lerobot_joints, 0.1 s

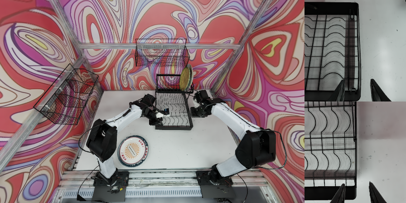R joints 12 94 76 -53 4 12, 363 -242 133, 33 0 -95, -1 -100 -1, 41. L joints -32 105 82 -43 34 50, 309 0 134, -2 -65 -76, -100 0 3, 41. Camera -51 62 794, 63 0 -77, -1 -100 0
{"right_j1.pos": 11.7, "right_j2.pos": 94.3, "right_j3.pos": 76.1, "right_j4.pos": -53.1, "right_j5.pos": 3.6, "right_j6.pos": 11.8, "right_grip.pos": 44, "left_j1.pos": -32.2, "left_j2.pos": 105.2, "left_j3.pos": 82.0, "left_j4.pos": -43.3, "left_j5.pos": 34.4, "left_j6.pos": 50.5, "left_grip.pos": 44}

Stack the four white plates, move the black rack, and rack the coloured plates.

{"right_j1.pos": 11.9, "right_j2.pos": 94.6, "right_j3.pos": 76.3, "right_j4.pos": -53.4, "right_j5.pos": 3.9, "right_j6.pos": 12.2, "right_grip.pos": 45, "left_j1.pos": -32.5, "left_j2.pos": 104.5, "left_j3.pos": 82.2, "left_j4.pos": -43.2, "left_j5.pos": 35.0, "left_j6.pos": 51.2, "left_grip.pos": 45}
